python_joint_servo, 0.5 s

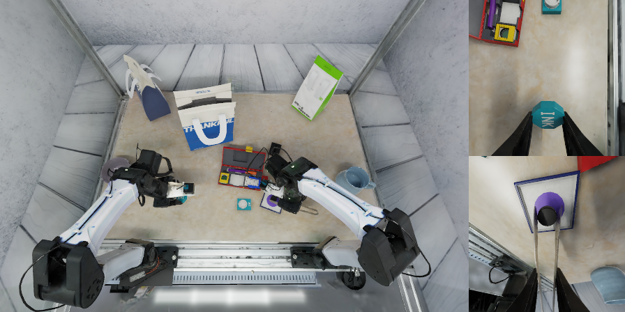R joints 36 86 58 -75 5 -25, 168 -205 87, -12 -19 -97, 87 -49 -1, 25. L joints -10 76 45 -56 25 80, 198 202 79, 0 -43 -90, -100 0 -1, 40. Camera 0 0 850, 43 0 -90, 0 -100 0
right.servo_j([0.622, 1.504, 1.019, -1.310, 0.092, -0.443])
right.gripper.move(0.025)
left.servo_j([-0.169, 1.318, 0.793, -0.977, 0.434, 1.395])
left.gripper.move(0.040)

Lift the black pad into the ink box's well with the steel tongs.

right.servo_j([0.801, 1.625, 1.161, -1.341, 0.048, -0.269])
right.gripper.move(0.020)
left.gripper.move(0.000)
